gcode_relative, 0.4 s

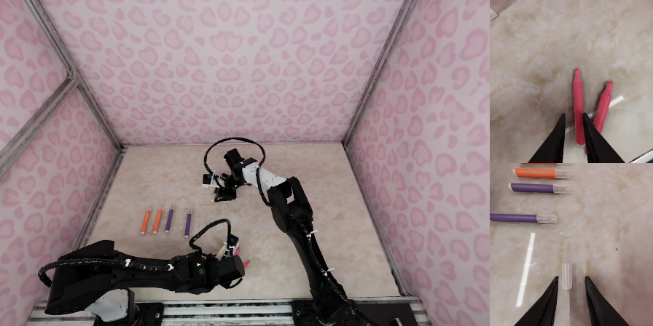R 424 56 30, -4 63 -77, 100 5 -1, 39. L 145 7 33, 48 -22 -85, -49 -87 -5, 27. Camera -114 -58 881, 64 0 -77, -2 -100 -1

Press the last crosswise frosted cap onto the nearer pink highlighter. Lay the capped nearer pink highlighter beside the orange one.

T1 G91 G1 X0.1 Y0.2 Z0.1 A0.1 B0.0 C0.3 S39.3
T2 G91 G1 X2.1 Y1.6 Z0.5 A0.0 B-0.1 C0.4 S25.6
